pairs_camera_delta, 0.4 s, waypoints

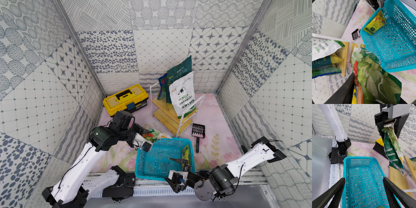R 66 316 578, -83 -13 55, 32 -91 27, 84. L -54 167 628, 65 23 73, -41 91 8, 44. Camera 894, -1 -63 -78

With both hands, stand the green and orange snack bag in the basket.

R: position x=+0 y=+0 z=+0 rotation rx=-0.1 ry=-0.1 rz=+0.1 grip=+1 | L: position x=-2 y=+81 z=-39 rotation rx=-23.6 ry=-10.9 rz=+3.8 grip=-41
